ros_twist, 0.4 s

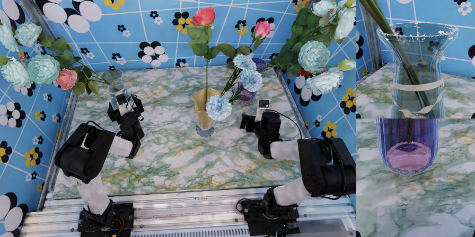R 380 -328 67, 87 -11 -47, -12 -99 1, 92. L 440 254 154, 92 39 0, 39 -92 0, 92. Camera -88 29 827, 53 -1 -85, -5 -100 -2

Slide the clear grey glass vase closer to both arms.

right_twist: {linear: {x: 0.000, y: 0.000, z: 0.000}, angular: {x: 0.00, y: 0.00, z: 0.00}}
right_gripper: {position: 0.092}
left_twist: {linear: {x: 0.101, y: 0.037, z: 0.005}, angular: {x: 0.00, y: 0.00, z: 0.00}}
left_gripper: {position: 0.092}
